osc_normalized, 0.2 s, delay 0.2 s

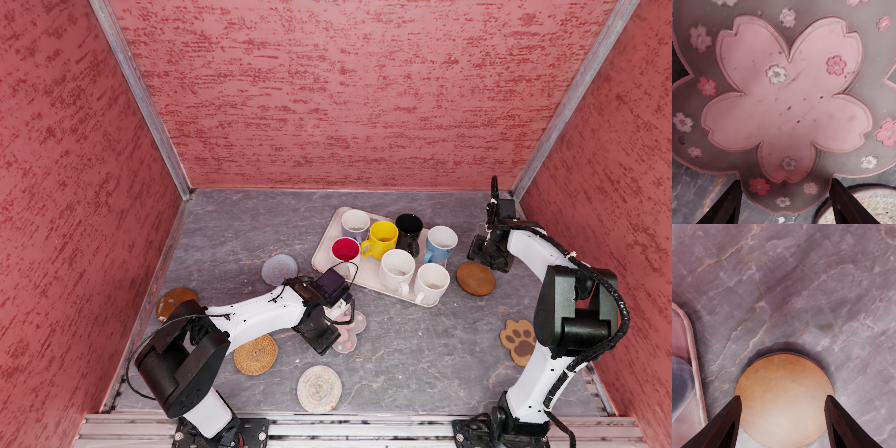R 420 -361 72, 32 -16 -93, -44 -90 0, 62. L 211 99 38, 9 -10 -99, -70 -72 1, 64. Camera -119 62 883, 63 0 -77, 0 -100 1

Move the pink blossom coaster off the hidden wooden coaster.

[0.000, 0.000, 0.000, 0.000, 0.000, 0.000, -0.29, 0.006, -0.005, 0.003, -0.001, -0.006, -0.003, -0.01]
